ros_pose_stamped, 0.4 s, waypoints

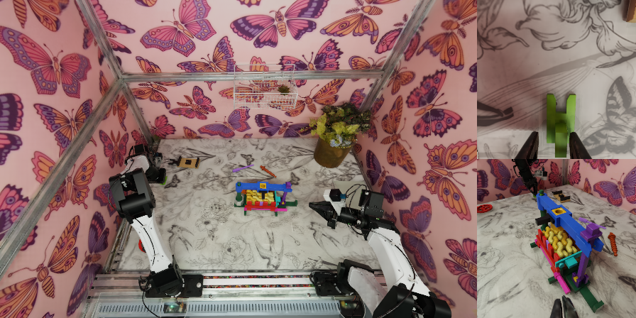R 225 -205 180, 47 84 -28, 87 -49 0, 0. L 449 460 23, 26 -1 -97, -4 -100 0, 31. Camera -120 61 885, 63 1 -78, -1 -100 -2
right_pose: {position: {x: 0.2252, y: -0.2049, z: 0.1798}, orientation: {x: -0.691, y: -0.404, z: -0.518, w: 0.302}}
right_gripper: {position: 0.0000}
left_pose: {position: {x: 0.4493, y: 0.4597, z: 0.0234}, orientation: {x: 0.991, y: -0.018, z: 0.130, w: 0.002}}
left_gripper: {position: 0.0306}

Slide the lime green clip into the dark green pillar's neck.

right_pose: {position: {x: 0.2250, y: -0.2048, z: 0.1796}, orientation: {x: -0.691, y: -0.404, z: -0.517, w: 0.302}}
left_pose: {position: {x: 0.4471, y: 0.4561, z: 0.0203}, orientation: {x: 0.992, y: -0.022, z: 0.126, w: 0.004}}
left_gripper: {position: 0.0297}
